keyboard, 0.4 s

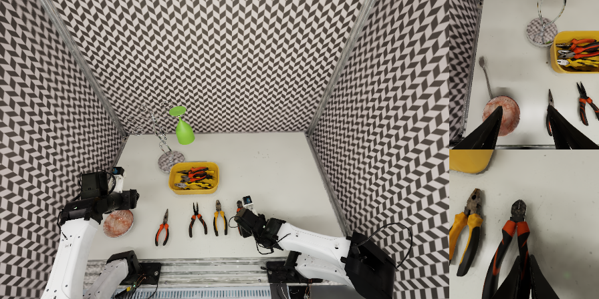R 91 830 292, -14 83 54, 96 -1 27, 14. L -383 686 335, -1 82 57, 100 0 2, 67. Camera 869, -1 77 64, 100 1 0

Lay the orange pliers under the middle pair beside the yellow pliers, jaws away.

R> a2 f19 w1 x14
